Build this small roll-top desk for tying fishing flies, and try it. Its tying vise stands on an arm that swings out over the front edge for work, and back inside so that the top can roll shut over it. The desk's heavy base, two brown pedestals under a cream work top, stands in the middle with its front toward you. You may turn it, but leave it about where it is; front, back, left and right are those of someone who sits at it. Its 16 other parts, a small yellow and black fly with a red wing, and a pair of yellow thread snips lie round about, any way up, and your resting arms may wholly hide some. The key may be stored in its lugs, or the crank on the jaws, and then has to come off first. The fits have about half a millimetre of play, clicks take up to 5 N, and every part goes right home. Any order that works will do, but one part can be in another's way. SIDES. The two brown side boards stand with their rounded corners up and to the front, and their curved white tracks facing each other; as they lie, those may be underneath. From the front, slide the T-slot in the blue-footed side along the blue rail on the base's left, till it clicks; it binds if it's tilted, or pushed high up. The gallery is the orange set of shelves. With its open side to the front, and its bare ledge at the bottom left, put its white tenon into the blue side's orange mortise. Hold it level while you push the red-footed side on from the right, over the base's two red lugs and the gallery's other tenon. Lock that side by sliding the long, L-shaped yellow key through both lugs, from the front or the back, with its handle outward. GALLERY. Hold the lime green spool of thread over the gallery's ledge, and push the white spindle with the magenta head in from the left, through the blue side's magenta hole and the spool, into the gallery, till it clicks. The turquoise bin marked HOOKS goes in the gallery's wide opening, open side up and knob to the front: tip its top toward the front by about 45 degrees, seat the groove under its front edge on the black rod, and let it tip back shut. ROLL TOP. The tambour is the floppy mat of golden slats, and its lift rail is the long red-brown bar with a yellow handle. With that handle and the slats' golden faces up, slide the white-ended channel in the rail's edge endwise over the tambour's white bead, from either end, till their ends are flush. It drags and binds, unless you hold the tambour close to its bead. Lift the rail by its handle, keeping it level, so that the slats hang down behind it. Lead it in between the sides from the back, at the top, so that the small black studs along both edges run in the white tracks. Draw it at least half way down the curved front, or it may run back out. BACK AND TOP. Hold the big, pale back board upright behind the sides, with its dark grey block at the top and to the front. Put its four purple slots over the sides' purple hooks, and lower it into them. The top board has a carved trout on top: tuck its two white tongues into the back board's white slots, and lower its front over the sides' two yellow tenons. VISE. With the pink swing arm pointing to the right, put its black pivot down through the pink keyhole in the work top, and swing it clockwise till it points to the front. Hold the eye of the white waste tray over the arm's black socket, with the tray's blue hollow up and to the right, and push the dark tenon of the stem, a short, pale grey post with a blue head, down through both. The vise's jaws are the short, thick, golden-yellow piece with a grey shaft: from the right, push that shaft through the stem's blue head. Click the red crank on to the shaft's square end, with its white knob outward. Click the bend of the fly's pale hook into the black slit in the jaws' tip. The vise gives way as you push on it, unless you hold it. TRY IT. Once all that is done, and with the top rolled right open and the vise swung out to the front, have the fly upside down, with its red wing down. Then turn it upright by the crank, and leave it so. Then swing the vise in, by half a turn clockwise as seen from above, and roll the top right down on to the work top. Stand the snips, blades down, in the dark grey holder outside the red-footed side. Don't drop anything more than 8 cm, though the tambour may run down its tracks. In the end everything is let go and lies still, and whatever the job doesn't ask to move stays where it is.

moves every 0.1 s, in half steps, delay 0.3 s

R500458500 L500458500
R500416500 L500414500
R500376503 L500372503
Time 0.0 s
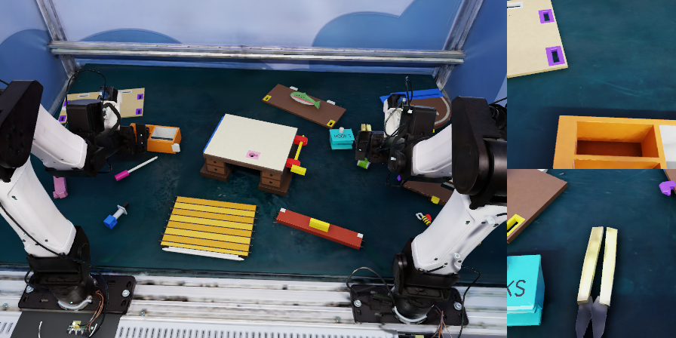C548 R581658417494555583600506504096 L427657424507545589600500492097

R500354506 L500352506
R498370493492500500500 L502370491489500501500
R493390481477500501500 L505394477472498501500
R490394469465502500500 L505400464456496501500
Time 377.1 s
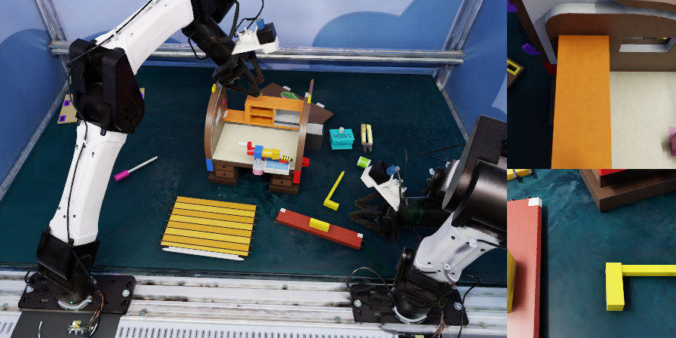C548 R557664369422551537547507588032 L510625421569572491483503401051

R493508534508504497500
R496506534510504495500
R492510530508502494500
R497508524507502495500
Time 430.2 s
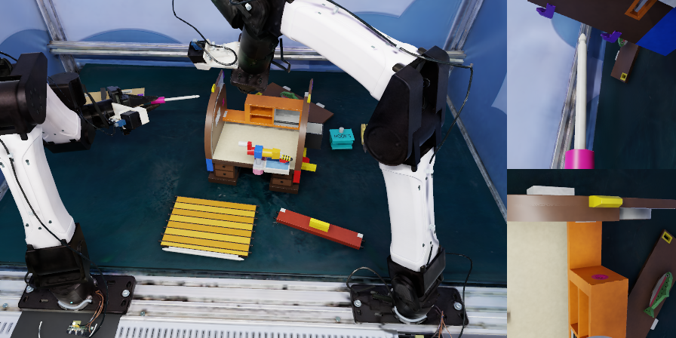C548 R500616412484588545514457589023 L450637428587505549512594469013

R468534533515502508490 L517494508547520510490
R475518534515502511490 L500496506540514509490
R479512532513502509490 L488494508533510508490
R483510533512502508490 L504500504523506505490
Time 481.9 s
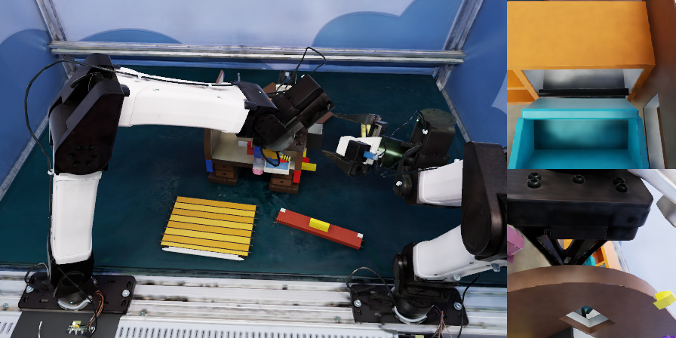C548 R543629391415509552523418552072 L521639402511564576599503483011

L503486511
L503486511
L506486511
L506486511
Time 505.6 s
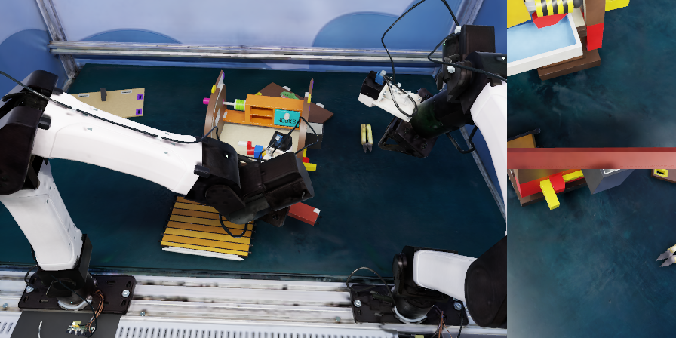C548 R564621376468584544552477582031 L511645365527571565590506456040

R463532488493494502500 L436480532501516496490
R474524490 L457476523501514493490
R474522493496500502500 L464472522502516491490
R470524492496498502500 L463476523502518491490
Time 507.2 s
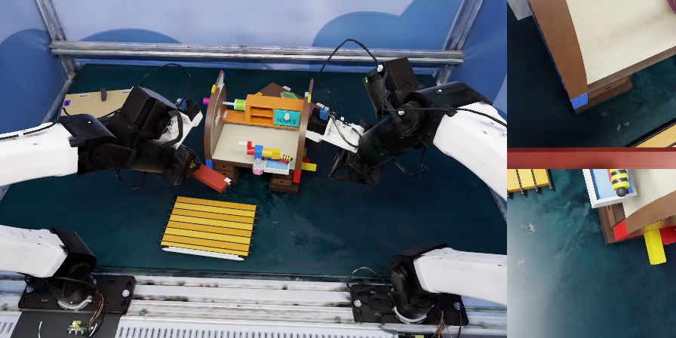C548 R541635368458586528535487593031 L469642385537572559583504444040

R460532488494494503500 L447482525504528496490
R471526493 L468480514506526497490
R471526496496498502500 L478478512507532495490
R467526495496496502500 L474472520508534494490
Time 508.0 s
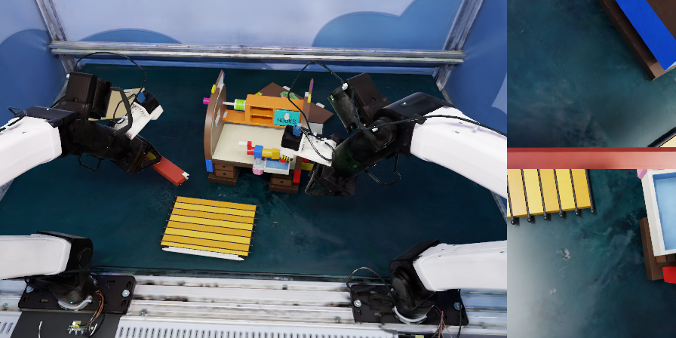C548 R531642365455587519526493596031 L448645392541574553577503437040

R460534488494494503500 L450464538511528494490
R473528491496496502500 L469466528511526494490
R471524493497496503500 L474468525511528494490
R468524493496496504500 L467468527512528492490
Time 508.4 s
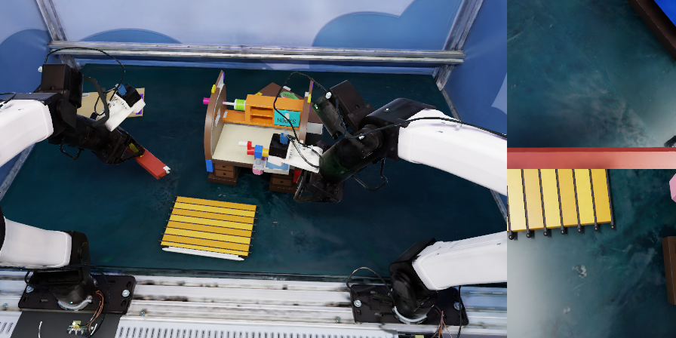C548 R525646364454587515522495597031 L438645397544574550573502432040

R463532488494494503500 L447470538511526491490
R474526490494496503500 L466472529510522492490
R477520493496496504500 L472476528511524491490
R477518493496496504500 L470478530511524491490
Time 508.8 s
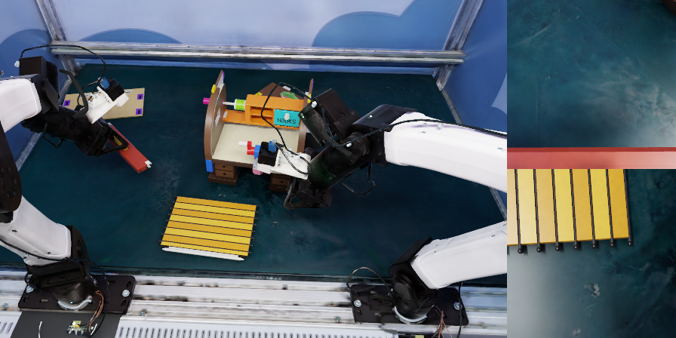C548 R521649363453587512519496598031 L431644401547574547569502427040

R474524487494494503500 L453482543509524490490
R481520485494496503500 L468480533510518492490
R484518488494498503500 L475486537508518491490
R485516489494498503500 L479492538508518488490
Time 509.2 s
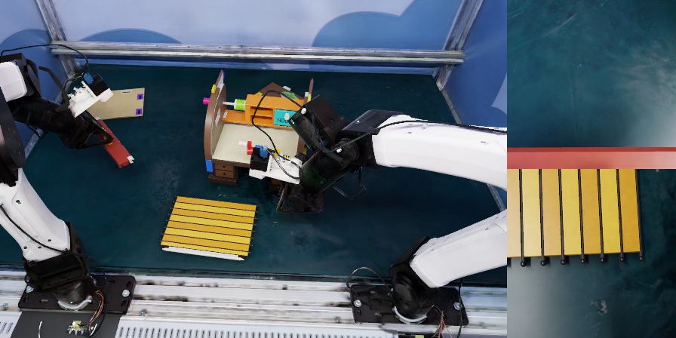C548 R518651363452587511517497599031 L422645406550574544563503423040

R484518488494496503500 L467500551508518488490
R488518486494496503500 L474498538507514490490
R489516488494498503500 L493498532507512490490
R491514489494498503500 L506496529508510488490
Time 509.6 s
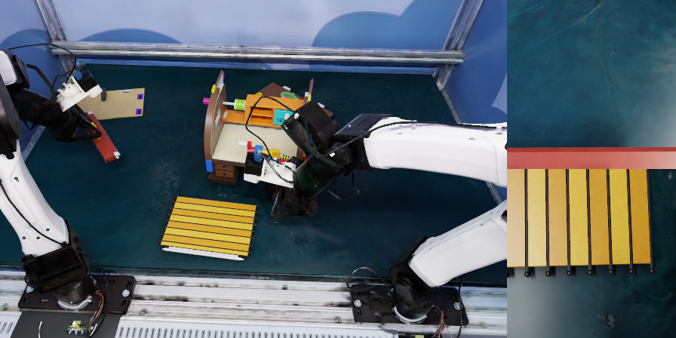C548 R516654362452587509515498599031 L414648413553574541558504419040

R491514489494498503500 L509500532508508488490
R492514488494498503500 L510500531506508487490
R494512486494498503500 L510494531508506488490
R495512488494498503500 L510488531509506490490
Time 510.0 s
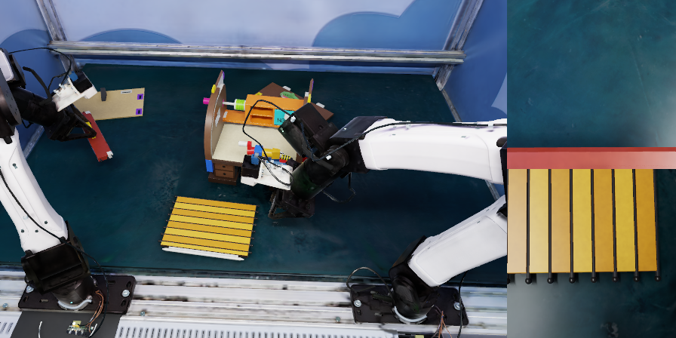C548 R514655362452587508514498599031 L409652417554575539555504416040

R495510488494498500500 L513482525509506490490
R496514486494498500500 L515484525509504490490
R495514488 L518488525508504488490
R497514489 L521492524508504488490
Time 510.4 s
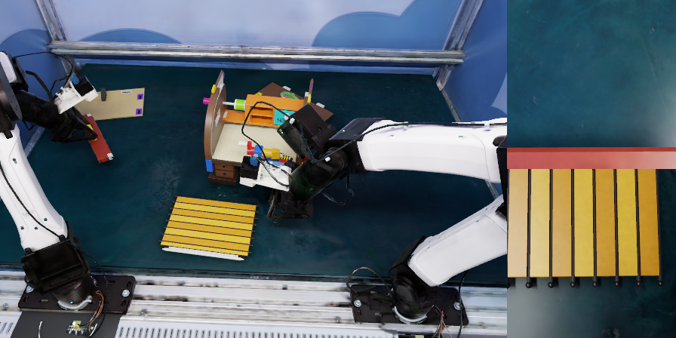C548 R514656362451587508514499599031 L408655419555575538554503416040

R497514489 L522492523506504487490
R498514487 L521486522506504487490
R499510489 L519482517506502487490
R499510489 L519480515505502488490
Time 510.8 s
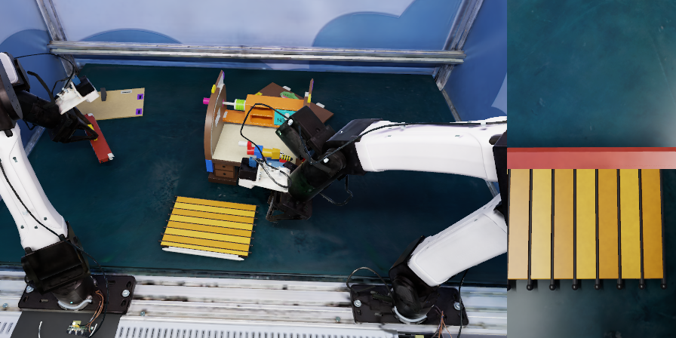C548 R513656361451587507513499599031 L408657421555575538553504415040

R499510489 L519478515505502488490
R501510490 L520478513505502488490
R500508492 L520478513505502488490
R500504494 L518480510505502488490
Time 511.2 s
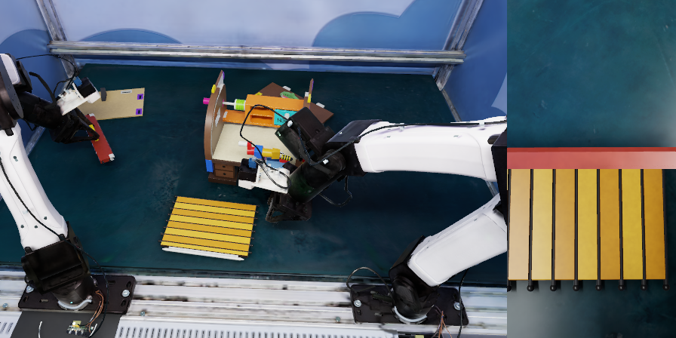C548 R513657361451587507513499599031 L408658422555575538553505415040

L512484508504502490490
L507492501501500493490
L504498498
L503502497
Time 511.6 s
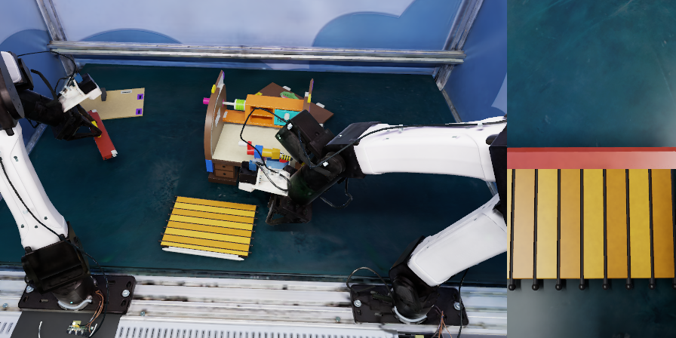C548 R513658360451587506513501599031 L410655423557572540552506415040

L501504496
L500504497
L500504497
L500504497
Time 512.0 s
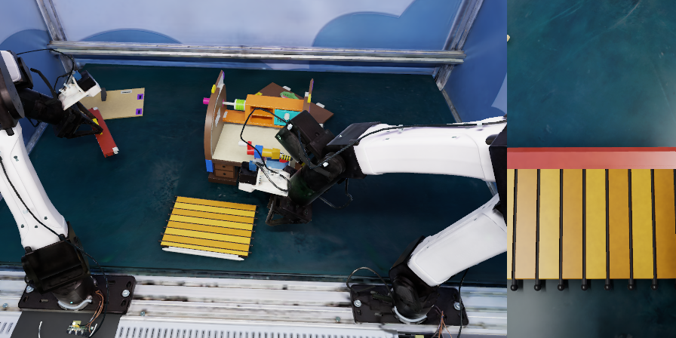C548 R513658360451587505513501599031 L411654424559570540552505415040

L500504497
L500504497
L500504497
L500504497
R485516502 L500504497
R472532504 L500504497
R473530506
R475530510
R472522516504504504500
R472524516506504503500
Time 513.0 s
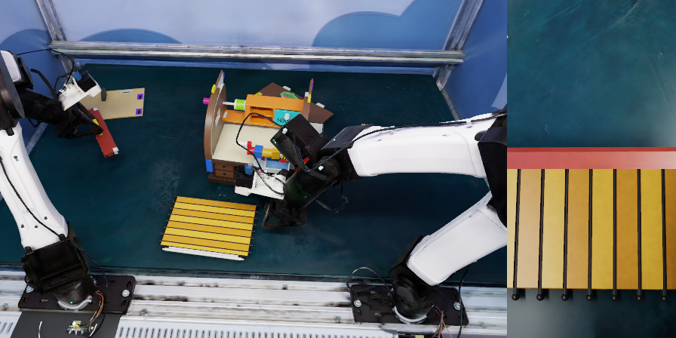C548 R511662359452587503511503599031 L411655423559570540552504415040

R481520515504504501500
R487516515504504501500
R489514515506504500500
R492518512504504498500
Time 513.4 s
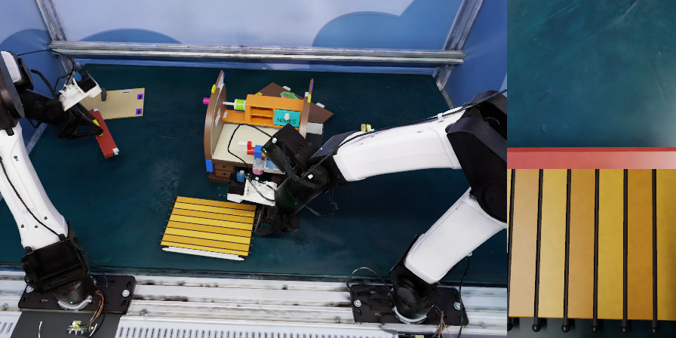C548 R507666359450587502511504599031 L411655423559570540552504415040

R496514510
R499514513504504498500
R501516511504504498500
R502522510
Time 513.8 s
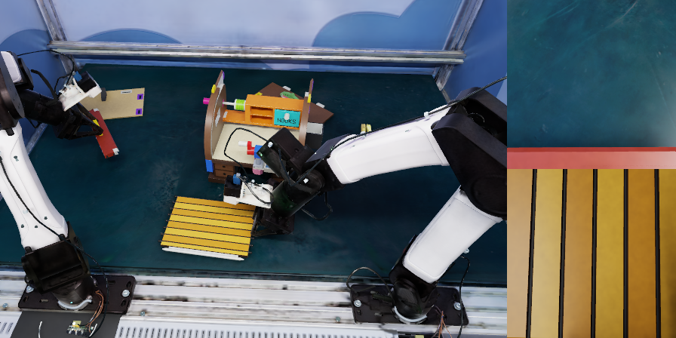C548 R505668360450586503511503599031 L411655423559570540552504415040

R502518510
R501510511
R502506510
R503504508
